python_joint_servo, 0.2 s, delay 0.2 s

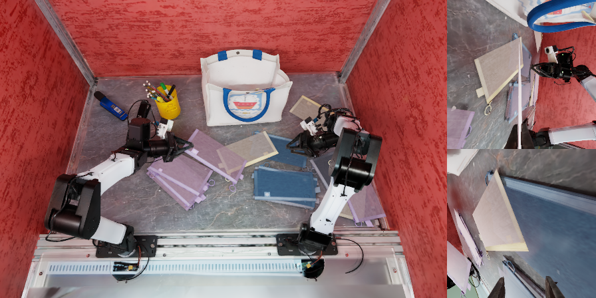R joints -18 115 73 -59 -50 -13, 344 -288 54, 12 75 -65, -12 -64 -76, 36. L joints -13 86 42 6 52 -56, 315 92 139, 28 -88 -39, 9 -38 92, 3. Camera -142 -30 982, 47 0 -88, -1 -100 -1
right.servo_j([-0.322, 2.006, 1.275, -1.028, -0.869, -0.233])
right.gripper.move(0.036)
left.servo_j([-0.234, 1.495, 0.725, 0.104, 0.912, -0.984])
left.gripper.move(0.003)

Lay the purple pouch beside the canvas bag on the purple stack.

right.servo_j([-0.335, 2.028, 1.166, -0.906, -1.049, -0.232])
right.gripper.move(0.037)
left.servo_j([-0.013, 1.560, 0.869, -0.500, 1.144, -0.403])
left.gripper.move(0.000)
